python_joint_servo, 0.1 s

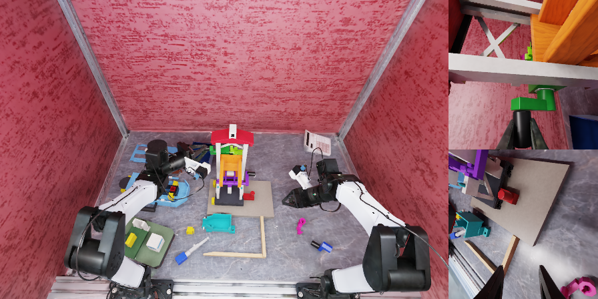R joints 1 83 55 -48 -37 -12, 282 -201 126, 18 60 -78, 35 -78 -52, 38. L joints -10 88 52 26 41 87, 415 119 262, 62 -77 -14, -21 1 -98, 17. Camera -122 37 898, 65 1 -76, 2 -100 1
right.servo_j([0.015, 1.450, 0.965, -0.844, -0.645, -0.201])
right.gripper.move(0.038)
left.servo_j([-0.181, 1.534, 0.899, 0.455, 0.711, 1.521])
left.gripper.move(0.017)

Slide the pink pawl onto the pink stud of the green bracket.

right.servo_j([0.043, 1.287, 0.829, -0.855, -0.427, -0.322])
left.servo_j([-0.190, 1.525, 0.880, 0.444, 0.712, 1.514])
left.gripper.move(0.000)
